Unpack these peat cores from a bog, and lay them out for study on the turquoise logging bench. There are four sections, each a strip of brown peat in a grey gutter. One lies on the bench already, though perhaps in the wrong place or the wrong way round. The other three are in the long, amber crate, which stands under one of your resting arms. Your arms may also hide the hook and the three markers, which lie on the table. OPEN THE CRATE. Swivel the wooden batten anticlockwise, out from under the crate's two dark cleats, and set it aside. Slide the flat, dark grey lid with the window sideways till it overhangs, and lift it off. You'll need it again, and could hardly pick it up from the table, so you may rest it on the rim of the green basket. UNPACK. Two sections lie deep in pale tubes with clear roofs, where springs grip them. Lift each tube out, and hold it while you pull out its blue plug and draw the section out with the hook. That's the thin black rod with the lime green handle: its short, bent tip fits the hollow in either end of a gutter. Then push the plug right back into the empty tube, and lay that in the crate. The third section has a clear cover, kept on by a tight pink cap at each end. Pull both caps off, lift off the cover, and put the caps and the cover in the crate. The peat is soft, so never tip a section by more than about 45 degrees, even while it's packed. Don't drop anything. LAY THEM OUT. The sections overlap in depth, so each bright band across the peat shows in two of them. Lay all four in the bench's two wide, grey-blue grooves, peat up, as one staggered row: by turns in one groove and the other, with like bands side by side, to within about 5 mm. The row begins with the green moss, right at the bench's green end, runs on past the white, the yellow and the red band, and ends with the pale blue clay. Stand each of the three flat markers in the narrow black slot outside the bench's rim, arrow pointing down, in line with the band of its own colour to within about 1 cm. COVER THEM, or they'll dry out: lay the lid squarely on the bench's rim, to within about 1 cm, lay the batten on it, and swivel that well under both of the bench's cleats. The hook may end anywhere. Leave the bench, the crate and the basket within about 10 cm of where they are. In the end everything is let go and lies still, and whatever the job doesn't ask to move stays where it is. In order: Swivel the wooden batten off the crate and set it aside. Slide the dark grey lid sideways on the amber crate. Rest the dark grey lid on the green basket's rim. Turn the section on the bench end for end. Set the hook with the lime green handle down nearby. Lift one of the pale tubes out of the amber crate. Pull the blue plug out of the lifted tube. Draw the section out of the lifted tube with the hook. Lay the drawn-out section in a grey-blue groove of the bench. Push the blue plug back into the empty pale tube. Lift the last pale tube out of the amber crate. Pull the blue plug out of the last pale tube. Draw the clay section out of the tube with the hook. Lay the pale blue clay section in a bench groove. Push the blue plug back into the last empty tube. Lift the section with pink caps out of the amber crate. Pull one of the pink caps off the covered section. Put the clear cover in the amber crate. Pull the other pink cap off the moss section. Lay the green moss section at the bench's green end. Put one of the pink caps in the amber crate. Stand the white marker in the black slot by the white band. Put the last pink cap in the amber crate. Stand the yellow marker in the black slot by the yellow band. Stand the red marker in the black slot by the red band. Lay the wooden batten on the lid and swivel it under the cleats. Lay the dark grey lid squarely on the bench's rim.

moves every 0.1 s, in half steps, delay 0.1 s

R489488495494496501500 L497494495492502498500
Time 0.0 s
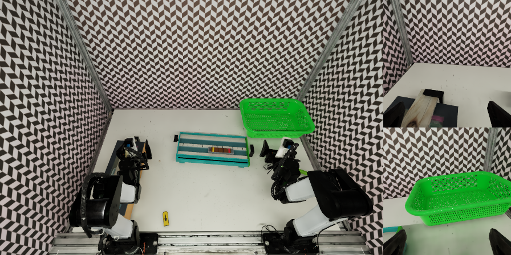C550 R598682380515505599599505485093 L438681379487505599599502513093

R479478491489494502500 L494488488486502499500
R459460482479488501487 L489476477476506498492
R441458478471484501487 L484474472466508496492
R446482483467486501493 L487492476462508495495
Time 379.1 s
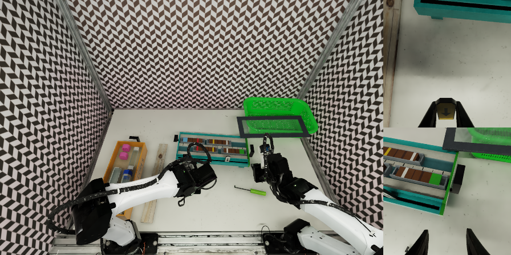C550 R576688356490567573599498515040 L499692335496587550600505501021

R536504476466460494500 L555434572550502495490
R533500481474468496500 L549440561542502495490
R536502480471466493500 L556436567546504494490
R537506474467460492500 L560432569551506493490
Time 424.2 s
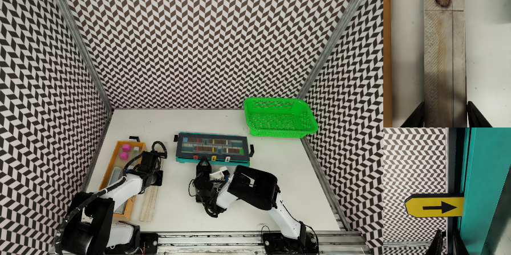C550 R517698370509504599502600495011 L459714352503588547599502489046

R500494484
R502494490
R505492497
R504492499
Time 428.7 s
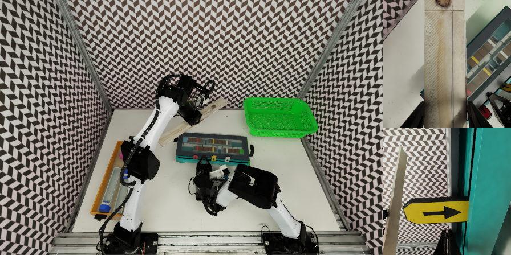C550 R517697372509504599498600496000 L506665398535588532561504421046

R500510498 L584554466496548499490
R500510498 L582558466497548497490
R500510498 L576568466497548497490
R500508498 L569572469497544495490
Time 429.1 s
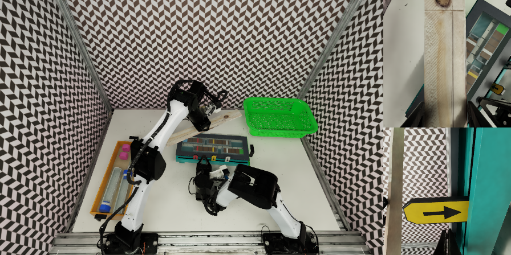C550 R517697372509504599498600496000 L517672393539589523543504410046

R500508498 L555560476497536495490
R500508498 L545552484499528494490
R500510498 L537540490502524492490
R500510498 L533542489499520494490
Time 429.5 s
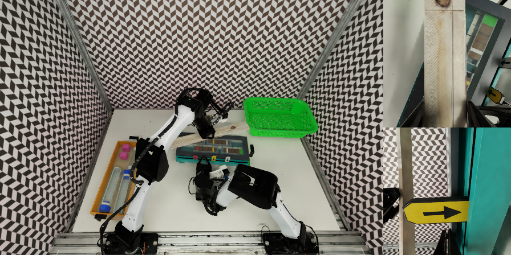C550 R517697372509504599498600496000 L523681389541590515530502404046

R500510498 L529526490502516492490
R500508498 L526518494502512492490
R500508498 L522518495500510492490
R500510498 L519510496500508492490
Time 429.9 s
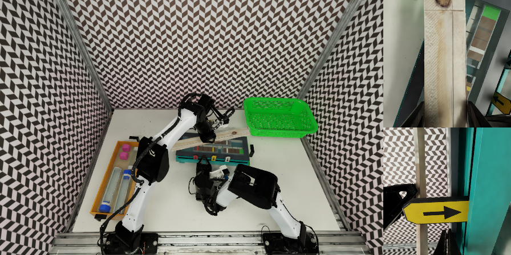C550 R517697372509504599498600496000 L525688388541590513525502403046

R500510498 L519510496500508492490
R500508498 L516512493500508492490
R500508498 L516514493500508492490
R500508498 L514506493499508494490
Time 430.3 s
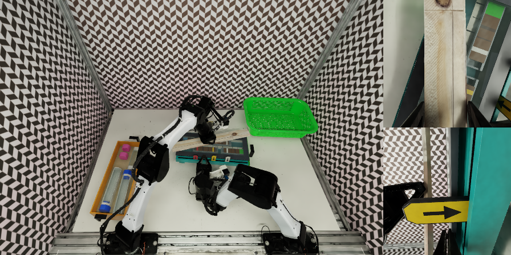C550 R517697372509504599498600496000 L525691388541590512525502403046

R500510498 L515490495502506492490
R500510498 L517484496502506490490
R500510498 L515486495502506492490
R500508498 L514486493500506492490
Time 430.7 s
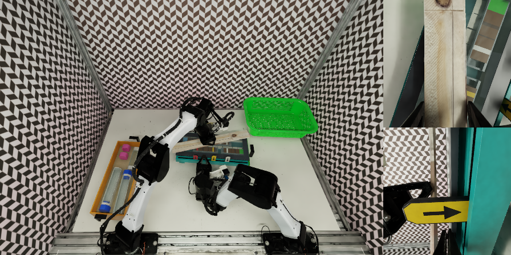C550 R517697372509504599498600496000 L525692389541590513524502403046

R500508498 L514486493500506492490
R500510498 L512486493499506494490
R500508498 L510488494501504496490
R500508498 L507488496
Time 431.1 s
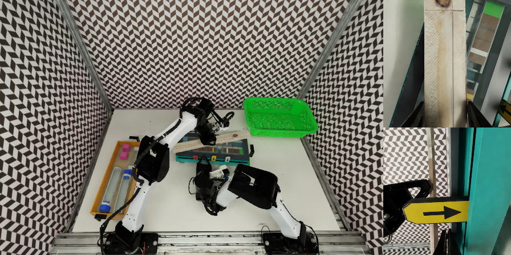C550 R517697372509504599498600496000 L526692388544589511523501403046

R500510498 L504490499
R500510498 L500490500
R500508498 L498490501
R500508498 L497490503
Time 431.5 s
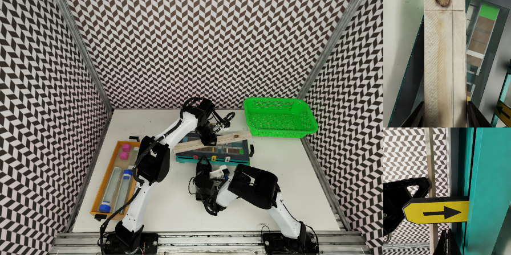C550 R517697372509504599498600496000 L527692387544589511522501402046

R500510498 L497492503
R500510498 L497494503
R500508498 L498494501
R500508498 L498494501
R500508498 L498496501
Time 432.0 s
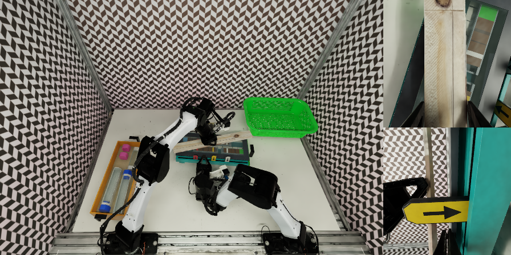C550 R517697372509504599498600496000 L527691387545589511522501402046

R500510498
R500508498
R500510498 L498504501
R500510498
R500510498
R500508498
R500510498 L500504500
R500508498 L500504500
R501508502 L500506500
R501508506 L500508500
R501502506 L500510500
R501496506 L500510502
R503490507 L498512501
R502484509 L500514502
R503484513 L500516500
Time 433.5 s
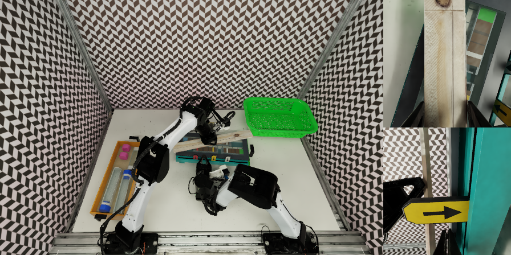C550 R517697372510504599499600496000 L527690388545589512522502402046

R504484517 L500518500
R503484521 L500520500
R505484522 L498522500
R504488517 L498522500
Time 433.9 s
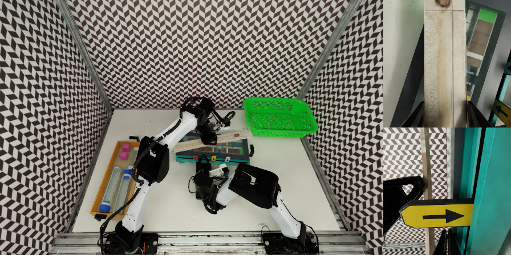C550 R516697374509505600500600495000 L528691388545589512522502402046

R505490514 L498522500
R508504508499502496500 L499530498
R509516506496502491500 L499536498
R509516504494502490500 L498532500
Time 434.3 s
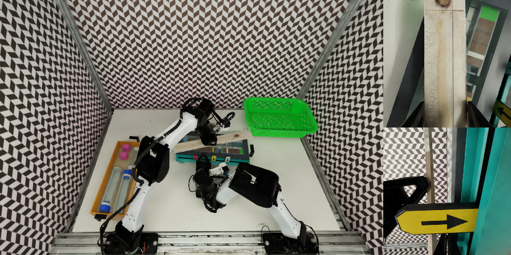C550 R516697374508505600501600495000 L527693388545589511522502402046

R512526503493500488500 L500524502
R514534503492500484500 L501520502
R514540501490500481500 L500522500
R514542501488500481500 L498522500
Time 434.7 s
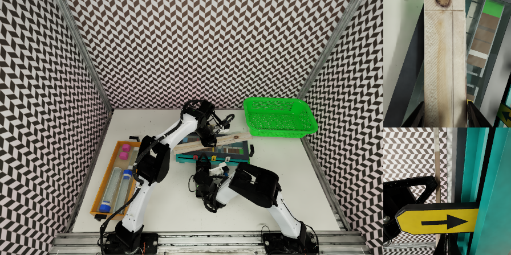C550 R516697375508505600501600495000 L528695388545589511521502402046

R516548500487500478500 L500520500
R516554500485500476500 L500520500
R519560498484500474500 L499524498
R519562498484500472500 L499524498
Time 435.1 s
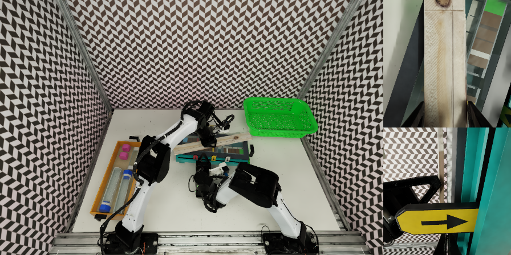C550 R516697375508505600501600495000 L528696388545589512521502402046

R519562498484500472500 L499522498
R519562498484500472500 L498516500
R519562498484500472500 L498514500
R519562498484500472500 L499514498
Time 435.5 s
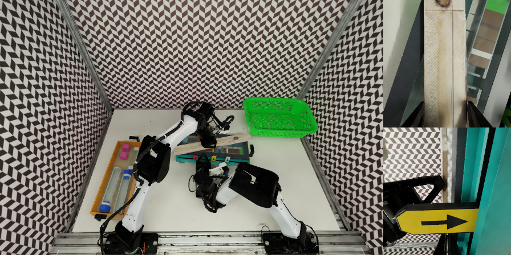C550 R516697375508505600501600495000 L528697388545589512521502402046

R519562498484500472500 L499514498
R519562498484500472500 L498510500
R519562498484500472500 L495508497
R519562498484500472500 L495508497
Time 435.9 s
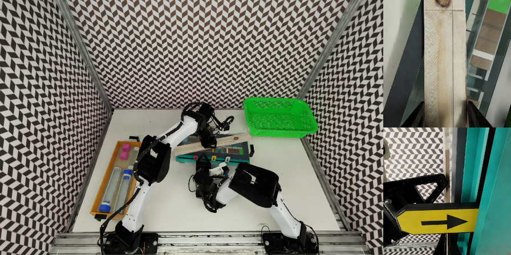C550 R516697375508505600501600495000 L528698388546588512521502402046

R519562498484500472500 L495506495
R519562498484500472500 L495508495498502501490
R519562498484500472500 L495508495498504501490
R519562498484500472500 L495508495498510501490
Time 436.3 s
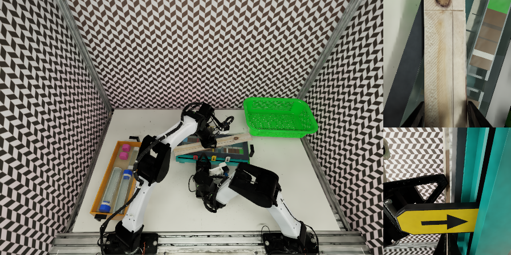C550 R516697375508505600501600495000 L528698388546588512521503402046

R519562498484500472500 L497508495498516501490
R519562498484500472500 L497508493498522501490
R519562498484500472500 L499508496498526501490
R519562498484500472500 L505508497496528501490
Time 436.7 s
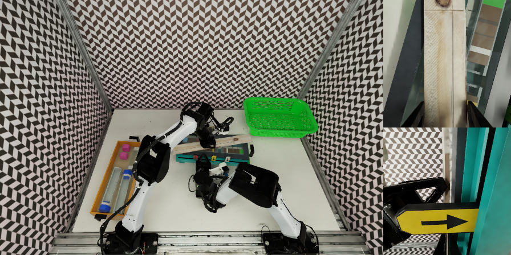C550 R516697375508505600501600495000 L527697388545589511516504401046

R519562498484500472500 L508510500494528499490
R519562498484500472500 L509510498494530499490
R519562498484500472500 L507510497497532497490
R519562498484500472500 L507508506501534496490
